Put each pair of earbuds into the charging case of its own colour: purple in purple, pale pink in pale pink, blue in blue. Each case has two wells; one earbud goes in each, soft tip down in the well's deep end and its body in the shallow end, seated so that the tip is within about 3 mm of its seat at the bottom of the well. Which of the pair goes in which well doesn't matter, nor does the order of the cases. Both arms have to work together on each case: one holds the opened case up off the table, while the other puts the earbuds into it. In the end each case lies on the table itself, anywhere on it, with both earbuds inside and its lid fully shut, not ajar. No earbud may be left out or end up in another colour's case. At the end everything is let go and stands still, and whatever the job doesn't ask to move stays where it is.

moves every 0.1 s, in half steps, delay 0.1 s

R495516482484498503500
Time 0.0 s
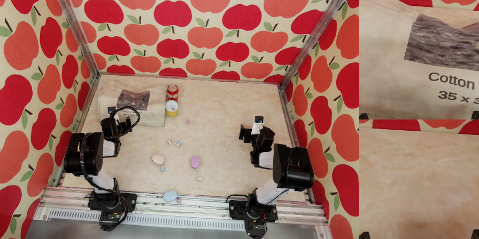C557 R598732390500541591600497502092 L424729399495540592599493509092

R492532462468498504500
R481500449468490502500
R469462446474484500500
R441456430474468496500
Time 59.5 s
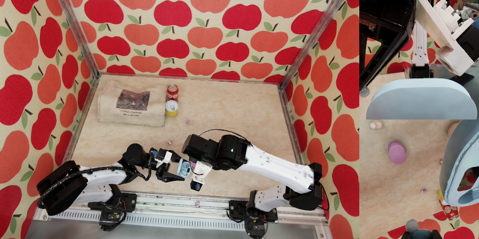C557 R519683331488587548405476521020 L513688319595489472471495404058

R510446473552482505500 L542488535504488494490
R514468503532498504500 L523490521504492494490
R513478513522506505500 L513494511504494494490
R511482517514508505500 L504496506504496496490
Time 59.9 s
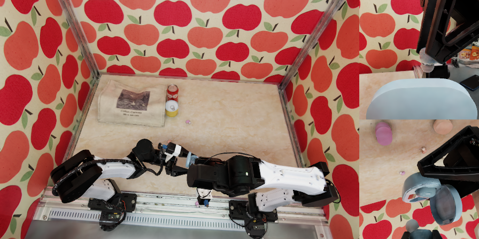C557 R518676324480575563404474500020 L519689324597490477476493403058

R509486513512506505500 L504496504504496496490
R509488511510506505500 L504498502
R509488511508506505500 L502498502
R507488510506506506500
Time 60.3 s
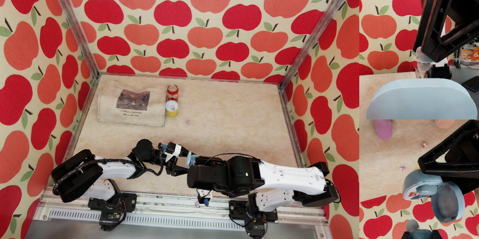C557 R519675325481572566403474500020 L519688325597489478477494403058

R502490506504504506500
R500494504
hold
hold
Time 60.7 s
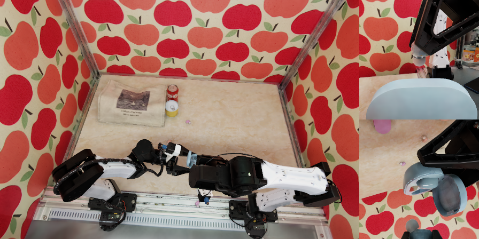C557 R520673326481570569404472502020 L519688325597488479478496403058

L500504498
L500504498
L500504498
L500504500
L500504500
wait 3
R498508504
R497516510500500504500
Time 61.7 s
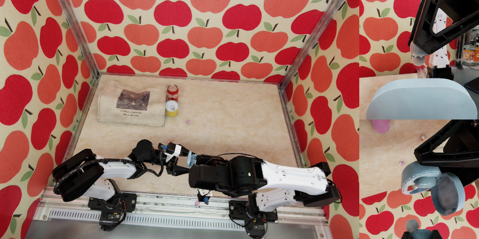C557 R519673326480570569404471502020 L519688325597488479478496403058

R491526519501498508500
R486532527503498512500
R479528523503496512500
R471524516503494510500
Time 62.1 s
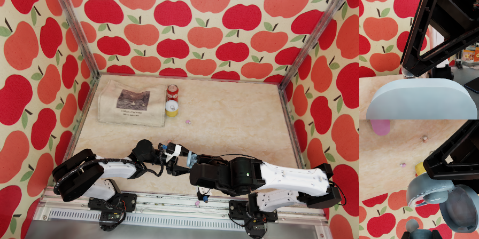C557 R520678328479569569405469503020 L519688325597488479478496403058

R470514508501494508500
R474508506500496506500
R482504503
R488502501
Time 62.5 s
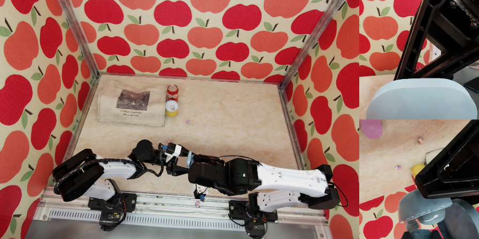C557 R517681330476567570406465501020 L519688325597488479478495403058

R492502501
R494504500
R494504500
R494504500
R496504500
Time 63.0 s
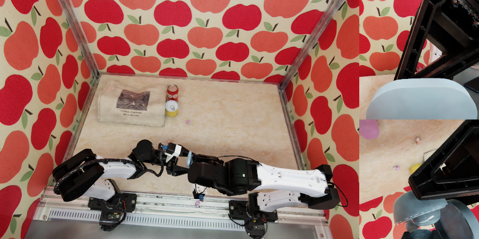C557 R516681330475567570407464501020 L519688325597488479478495403058

R496504502
R498504502
hold
hold
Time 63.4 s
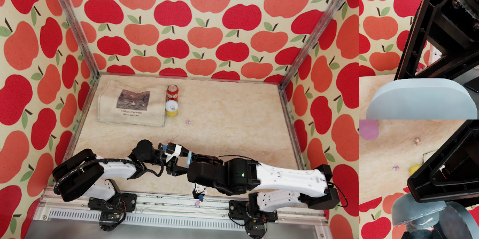C557 R516681330475567569406465500020 L519688325597488479478495403058

hold
hold
R500500500500500500509
R500500500500500500509
R500500500500500500506
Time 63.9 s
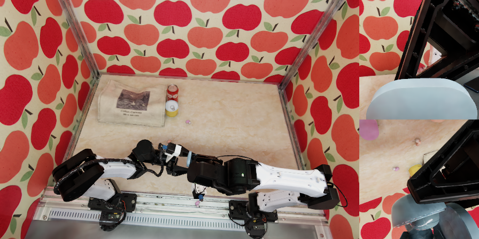C557 R516681330475568569406465500024 L519688325597488479478495403058

hold
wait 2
R514500495496504498500
R527498490494508496500
R531484482482516507500
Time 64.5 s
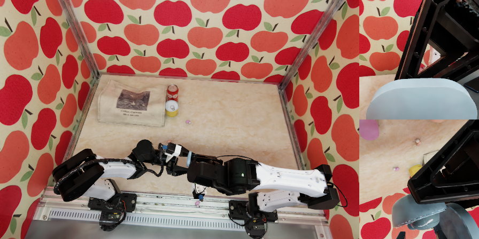C557 R516682330476568569406466501027 L519688325597488479478495403058

R526466472471524520500
R523460477456542539500
R521470483443558550500
R526488494433574552500
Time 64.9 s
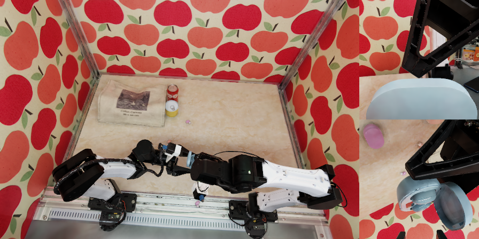C557 R520678328476574563411457517027 L519688325597488479478495403058

R526498498427584555500
R522498499426590559500
R520498495426592561500
R518494495426594561500
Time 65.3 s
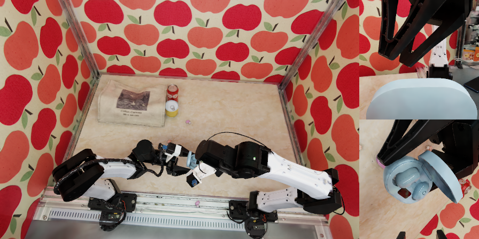C557 R526678331478586547441450564027 L519688325597488479478495403058

R514492495426596561500
R512490495424596561500
R508490494424596561500
R506488494424594559500 L508494534500474496490
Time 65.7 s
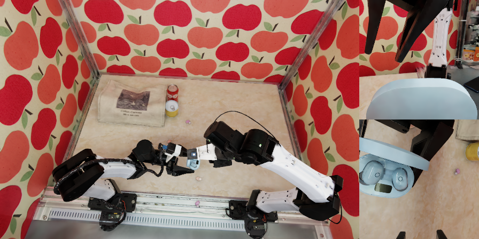C557 R532680334472591529494468595027 L519688325597488479478495403058

R504484494426594559500 L514488567501448490490
R506482496426594559500 L524492587501426490490
R506480498428592559500 L528498592501414490490
R512484499435586554536 L532510588500410496490
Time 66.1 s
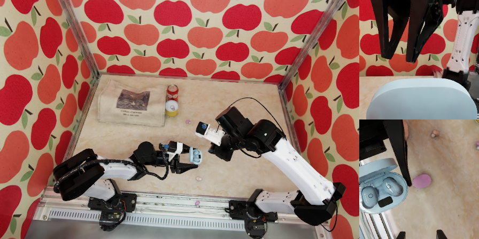C557 R535682335459590516546505589027 L522688331599486499498495400058

R514488499441578548536 L534514588500406500490
R510488499456558537519 L537504578502414500490
R504488500470542530500 L542494565506424498490
R498488494481522521500 L533490548506442496490
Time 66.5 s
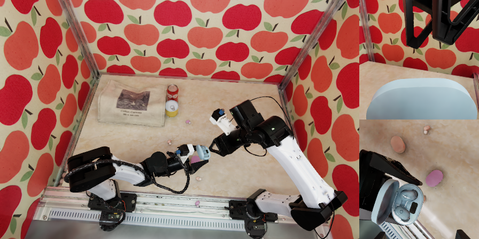C557 R539683335448585512572536559063 L529692337594490534534495406058

R493486490491512515500 L522488535504458496490
R491484491497504512500 L506484528504472496490
R493484490499502510500 L499482520504482494490
R493486490501500508500 L497488514504490496490
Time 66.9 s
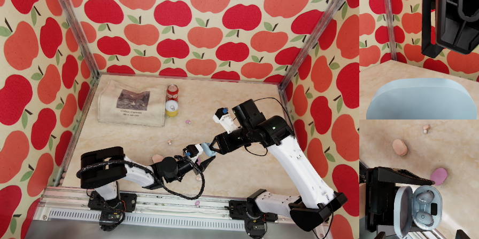C557 R539683335445583510574542552063 L533692341586489551551497414058

R494486492501502508500 L501494508502496496490
R496488494500502506500 L502494504
R496492496 L502492504
R496496498 L502492502
